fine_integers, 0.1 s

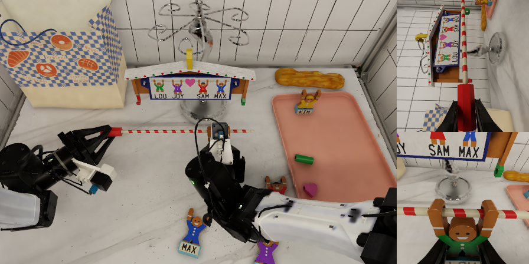R 356 -52 123, 93 -3 -37, -1 -100 5, 39. L 374 206 154, 67 -74 0, -4 -4 -100, 20. Camera 4 5 714, 56 -1 -83, -1 -100 1
35587,-5186,12326,25650,328,17330,3922,37429,20641,15416,-7472,17916,-18295,1979

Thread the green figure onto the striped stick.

35588,-5186,12327,25667,327,17310,5276,37447,20653,15393,-7464,17924,-18295,0
